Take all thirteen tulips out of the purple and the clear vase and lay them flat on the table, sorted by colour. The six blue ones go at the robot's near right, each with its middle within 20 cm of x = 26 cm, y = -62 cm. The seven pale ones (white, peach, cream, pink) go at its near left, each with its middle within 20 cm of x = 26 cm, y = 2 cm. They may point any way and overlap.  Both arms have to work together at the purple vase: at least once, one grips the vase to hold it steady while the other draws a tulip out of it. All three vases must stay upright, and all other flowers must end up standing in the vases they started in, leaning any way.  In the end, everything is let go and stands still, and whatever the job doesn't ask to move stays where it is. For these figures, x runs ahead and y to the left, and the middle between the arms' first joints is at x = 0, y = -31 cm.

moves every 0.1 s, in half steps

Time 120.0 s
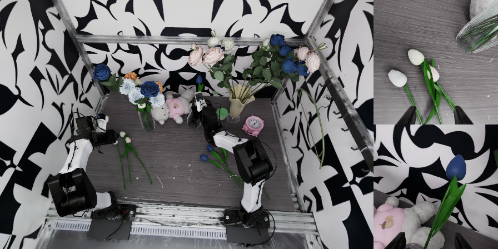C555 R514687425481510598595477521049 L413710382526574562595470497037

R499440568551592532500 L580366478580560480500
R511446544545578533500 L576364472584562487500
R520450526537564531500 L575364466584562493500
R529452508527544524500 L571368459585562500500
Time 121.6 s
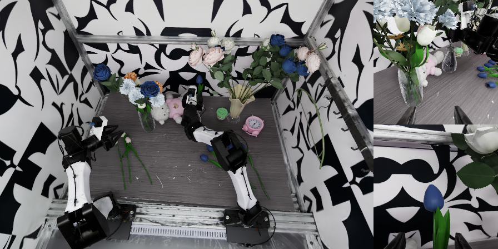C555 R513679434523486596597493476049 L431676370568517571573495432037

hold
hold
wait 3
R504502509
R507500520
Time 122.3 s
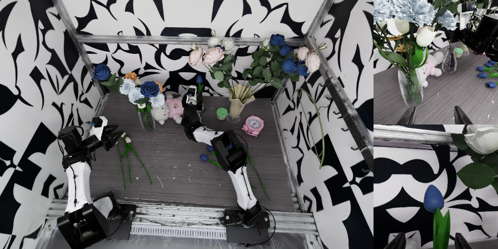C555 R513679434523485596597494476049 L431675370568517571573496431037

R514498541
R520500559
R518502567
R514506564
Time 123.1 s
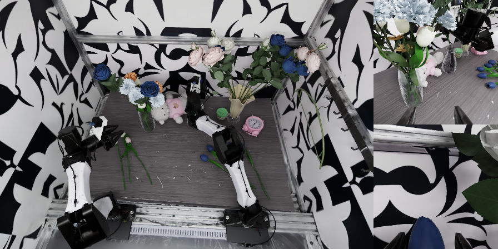C555 R519675451525484595596494473049 L431675370568517571573496431037

R497514518496494501495
R495512511496494501495
R494512507498496501494
R495510505498496501494
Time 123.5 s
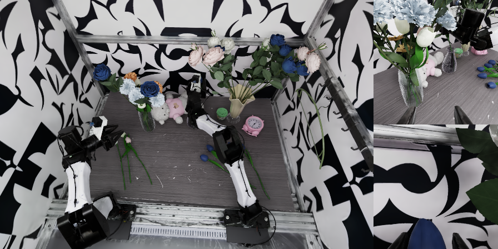C555 R519676452524486596596492474042 L431675370568517571573496431037

R497508503499496502494
R497508503499496502494
R497508503499498502494
R499506502499498502494
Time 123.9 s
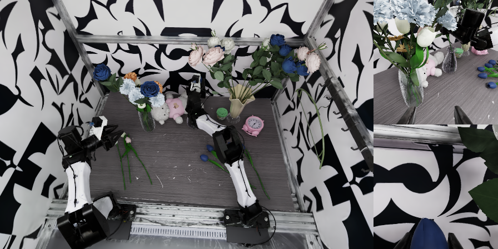C555 R518676453523486596597493476033 L431675370568517571573496432037

R501506502500500500494
R502502501500500500494
R502500501500500500494
R501500498500500500494
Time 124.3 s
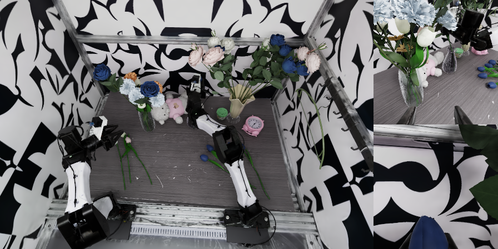C555 R518677453523486596597493476024 L431675370568517571573496432037

R501500498500500500494
R501500498500500500494
R501500498500500500495
R501500498500500500495
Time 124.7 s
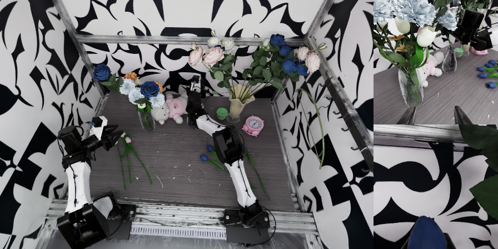C555 R518677453523486596597493476022 L431675370568517571573496432037

R494494500499500498507
R487488503497498495500
R473478507497494489500
R458470510496492482500
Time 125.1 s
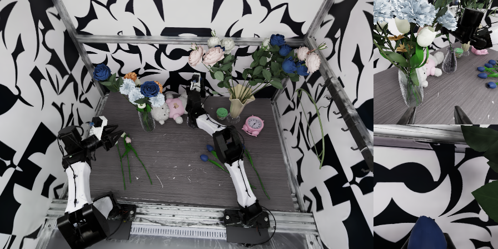C555 R518675454522486597597492477022 L431675370568517571573496432037

R445472506498490475500
R435484502497488470500
R429498494498486468500
R430502490500486469500
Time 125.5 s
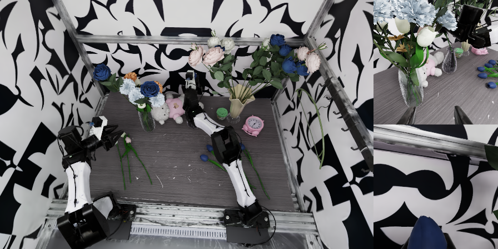C555 R510673454515484598597481482022 L431675370568517571573496432037

R450494493502490478500
R468484496502494484500
R477450500505498489500
R479418501508498492500
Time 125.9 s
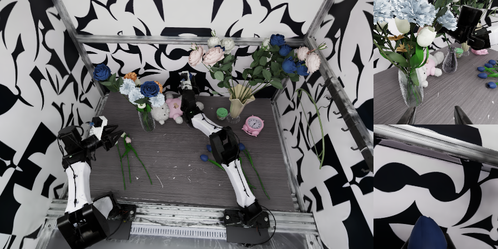C555 R505671454511483598596475485022 L431675370568517571573496432037

R473386493512496493500
R465374483515494491500
R455376467516494488500
R449376458521492485500
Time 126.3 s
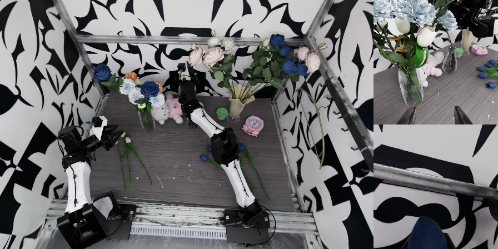C555 R502653452508474596596475485022 L431675370568517571573496432037

R446382445523490483500
R449380435527490482500
R451374419533490484500
R454350401542490488500
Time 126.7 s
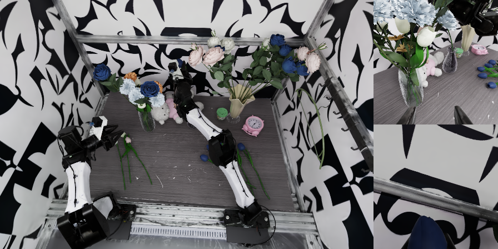C555 R493646447501467594594468488022 L431675370568517571573496432037

R446342384548490492500
R440346373547490494500
R449370387541492494500
R463394405534496497500
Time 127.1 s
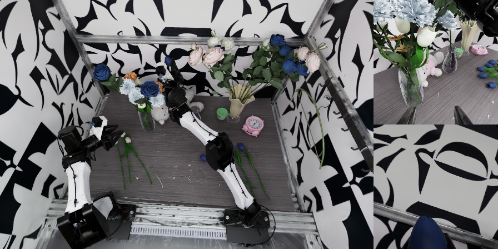C555 R481632434492451587593466489022 L431675370568517571573496432037

R490418437523500498500
R509430457516502500500
R520438470514504502500
R520442472512504503500
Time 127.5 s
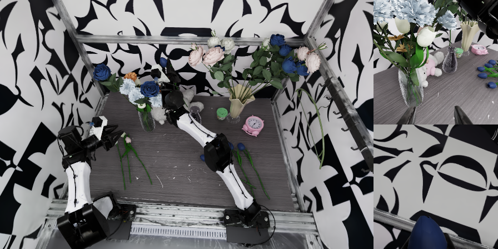C555 R477629428489446583593464489022 L431675370568517571573496432037

R519442474510502503500
R519444476509502504500
R518448478509502504500
R515456481507500504500
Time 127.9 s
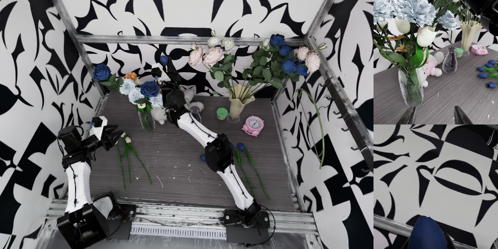C555 R479624426490444582593465487022 L431675370568517571573496432037

R509472488
R503488495
hold
R497510505
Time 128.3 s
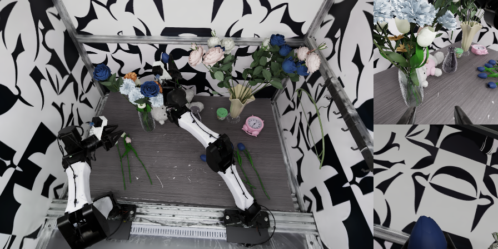C555 R480620425491441581593467486022 L431675370568517571573496432037

R495510505
R497510505
R497510505
R495510505
R497510505
R497510505
R497510505
R497510505
R504518509491498496490
R511528513484496492490
R533558517463490484490
R554568514451484483490
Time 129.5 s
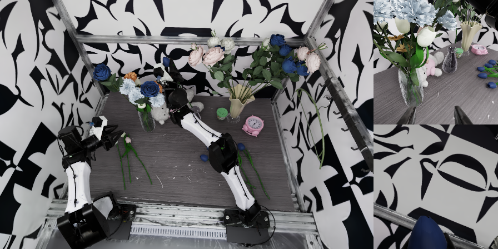C555 R480628427486450586591460491022 L431675370568517571573496432037

R575582497442480483490
R585590483441478487490
R588618472440478486490
R587640469440480486490
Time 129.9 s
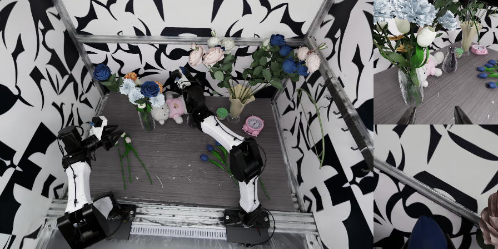C555 R496640426476479595586450510022 L431675370568517571573496432037

R592652466441486489490
R599650462442490491490
R604636457447496496490
R610624452450502501490
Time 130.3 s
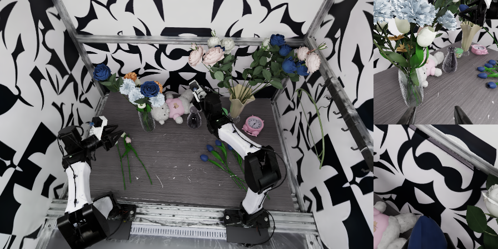C555 R514664422473511596581449529022 L431675370568517571573496432037

R612614451455508505490
R613612449457512507490
R617616448456516509490
R623618448456518511490
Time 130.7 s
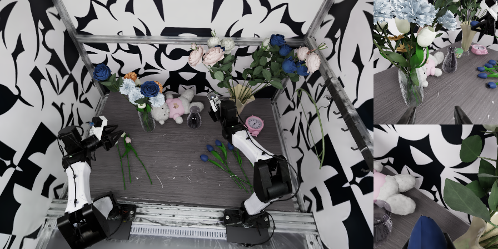C555 R538684414481536591584458534022 L431675370568517571573496432037

R624618446455522515490
R624614446456524519490
R618612444457526524490
R615610441457528528490
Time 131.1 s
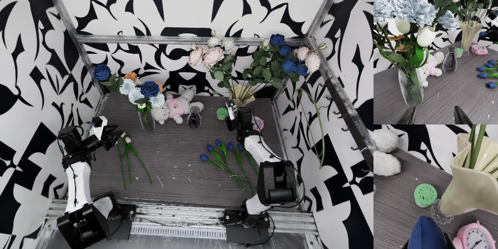C555 R561701407492555583592472528022 L431675370568517571573496432037

R612608436460532533490
R612606434462536533490
R609608433464540534490
R607612433467542533490
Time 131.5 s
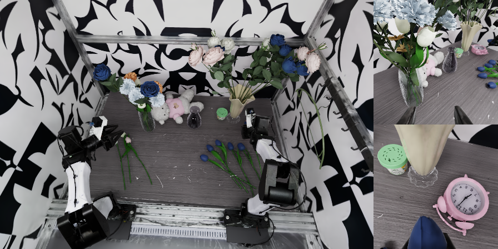C555 R583714399500568573599489510022 L431675370568517571573496432037

R576626446472534528490
R547636456475524522490
R515620475486512515490
R498594493497504510490
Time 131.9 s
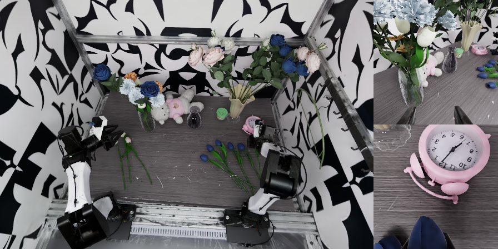C555 R592734392502578562600499498022 L431675370568517571573496432037

R495558505505502503490
R497536510508502502490
R498520508508502502517
R497514503506500502517
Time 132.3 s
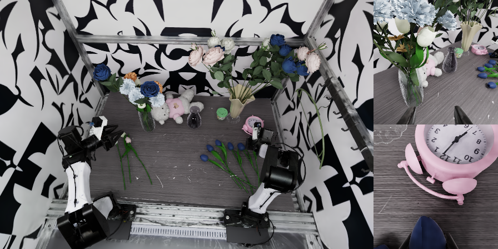C555 R592738393502577564600500498026 L431675370568517571573496432037

R494516498501500502511
R495518495
R494520492
R494520492
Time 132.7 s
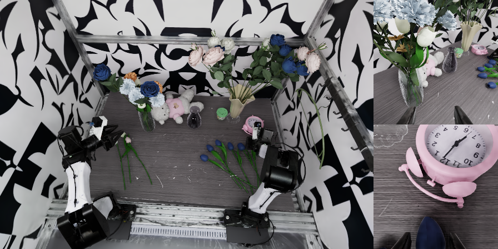C555 R592738393502576565600500498038 L431675370568517571573496432037

R496518493
R497512495
R498504499
hold
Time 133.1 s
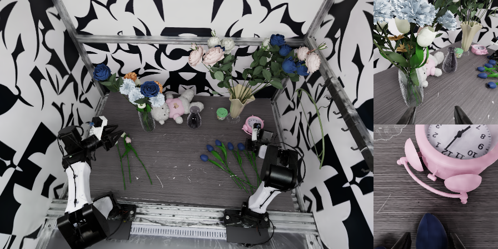C555 R592740393501577564600501497038 L431675370568517571573496432037

hold
hold
hold
R498486491 L508500508502494507500
R499472487 L514498516507490512500
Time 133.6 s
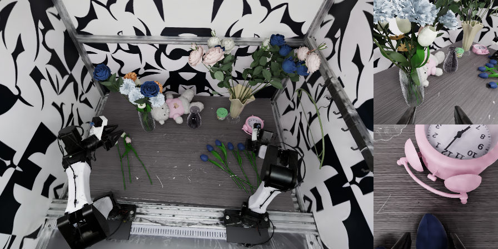C555 R592740392501577564600501497038 L432675370567518572574497432037

R482442483502496499500 L532492535515474521500
R466414481509492498500 L543488551522460526500
R420410489515478498500 L546488562526442519509
R378426499518466501500 L533484571528424510509
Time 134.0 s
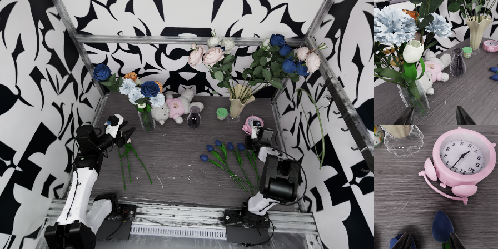C555 R588730391500573568600499500038 L443673373561518577577512437041

R348458503517458505500 L517482571527412493508
R343474506514458508500 L501474566528406480500
R346474513517462513500 L479470555525414476500
R347466522521464516500 L466470541521426475500
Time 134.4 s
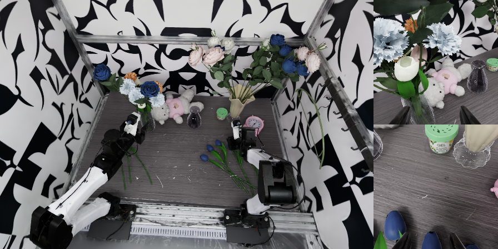C555 R558726391478568570596503528038 L455673381533509594593516466049

R347470524522466518500 L456474526516444479500
R345478521518466519500 L459480514512462485500
R344480521517468523507 L471490507509478490500
R339472524518468525507 L482498504506488493500
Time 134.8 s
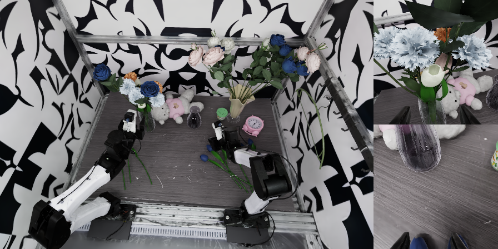C555 R533728390458563566588510547042 L450669384516502599598512484049

R337458531522470526540 L491502502503492495500
R336450535524470527540 L496506501503494497500
R336448535525472529531 L498508499
R336452535527472530512 L500506500
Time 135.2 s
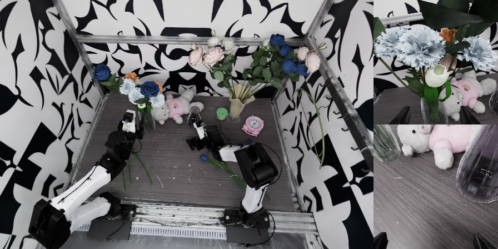C555 R506727392440553560576516563090 L449669384513501599599511487049

R336454535529472530505
R333452539533472531500
R335448545539470533500
R337444552543470534500
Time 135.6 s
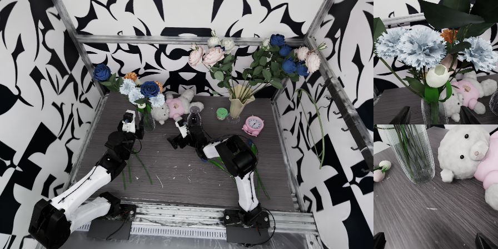C555 R480726396424537553562517576093 L448669384512500599599511488049

R351446564550472536500
R361446573558472538500
R397450568553476533500
R428454553549482525500
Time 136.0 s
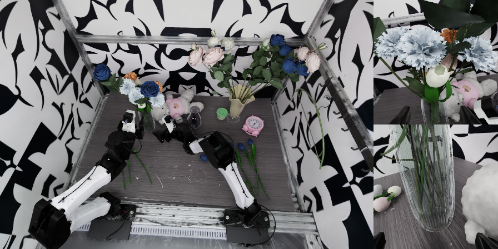C555 R461726406414516548550510586093 L448669384512500599599511488049

R462452527535488515500
R480454513527494509500
R492462508519498505500
R494470507515500504500
